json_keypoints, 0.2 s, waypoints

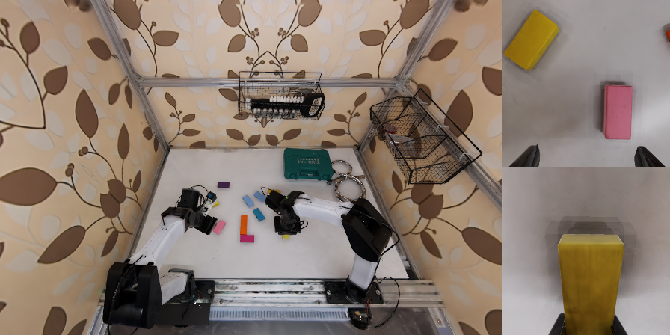R 218 -76 28, -3 -2 -100, 0 -100 2, 28. L 249 255 75, 36 -20 -91, -48 -88 0, 72. Camera -127 59 889, 63 1 -77, 1 -100 -1
{"right": {"points": [221.3, -73.8, 147.9, 217.9, -52.2, 27.4, 217.9, -100.5, 28.4]}, "left": {"points": [206.5, 279.2, 184.6, 227.2, 214.7, 75.4, 271.6, 295.7, 75.0]}}

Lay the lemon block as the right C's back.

{"right": {"points": [222.4, -73.4, 144.8, 221.9, -63.0, 24.9, 221.8, -83.0, 24.8]}, "left": {"points": [206.4, 279.4, 184.5, 227.2, 214.7, 75.4, 271.7, 295.7, 75.0]}}
